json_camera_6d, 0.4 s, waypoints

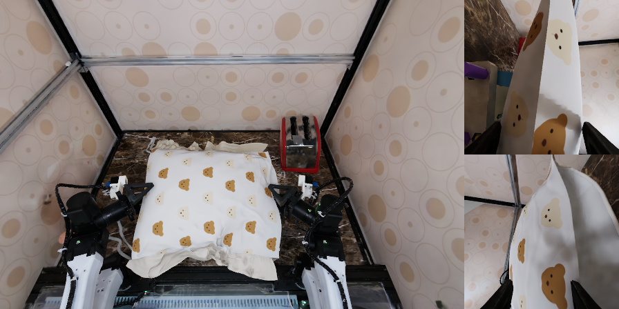R 135 123 715, -75 -46 48, 16 58 80, 59. L -263 126 699, 78 -41 47, 14 -61 -78, 84. Camera 866, 0 -64 -76
{"right": {"position": [0.135, 0.123, 0.715], "rotation": [0.647, -0.672, 0.360, 0.159, 0.581, 0.798], "gripper": 0.059}, "left": {"position": [-0.263, 0.126, 0.699], "rotation": [-0.608, -0.674, 0.420, 0.144, -0.614, -0.776], "gripper": 0.084}}

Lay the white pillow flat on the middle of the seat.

{"right": {"position": [0.154, 0.129, 0.716], "rotation": [0.654, -0.663, 0.363, 0.149, 0.584, 0.798], "gripper": 0.065}, "left": {"position": [-0.281, 0.125, 0.689], "rotation": [-0.612, -0.696, 0.376, 0.151, -0.569, -0.808], "gripper": 0.090}}
